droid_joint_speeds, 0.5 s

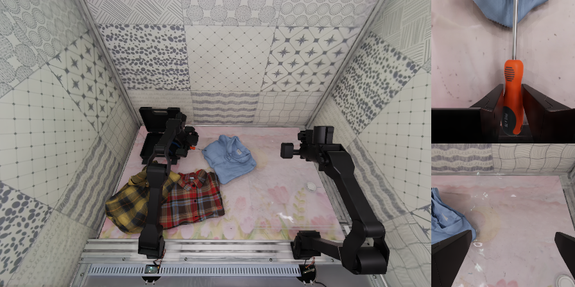R joints 1 71 73 -46 -1 1, 351 -295 269, 73 3 -68, 1 -100 -2, 86. L joints -6 144 131 -65 13 97, 528 209 43, 18 -25 -95, -95 22 -24, 15. Camera -115 61 868, 63 0 -78, 0 -100 1

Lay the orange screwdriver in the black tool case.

[0.00, 0.00, 0.00, 0.00, 0.00, 0.00, 0.00, 0.28, -0.16, -0.02, -0.10, -0.10, -0.87, 1.00]
